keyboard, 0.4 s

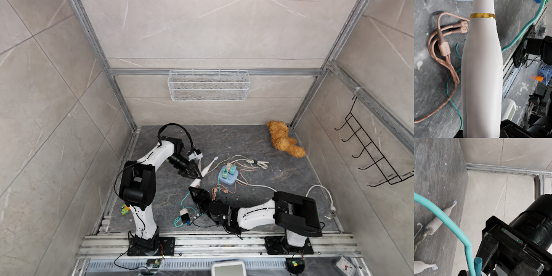R -64 734 315, -70 13 71, -11 -99 7, 18. L -36 740 384, 74 59 -34, 52 -81 -28, 24. Camera 886, 0 76 65, 100 -1 0

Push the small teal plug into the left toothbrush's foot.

R> d38 r17 s38 x1 L> d10 r3 w29 i8 q2 l5 x24
